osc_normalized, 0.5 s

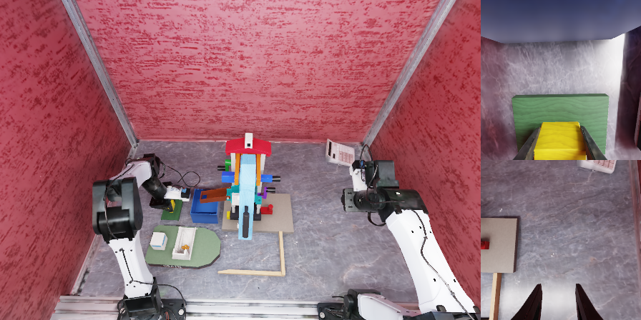R 288 -307 225, 52 0 -85, 0 -100 0, 33. L 363 317 35, -2 -26 -97, -100 3 1, 40. Camera -122 37 898, 65 1 -76, 2 -100 1

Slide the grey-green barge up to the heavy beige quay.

[0.000, 0.000, 0.000, 0.000, 0.000, 0.000, 0.32, -0.009, 0.037, 0.162, -0.003, 0.002, 0.004, -0.28]
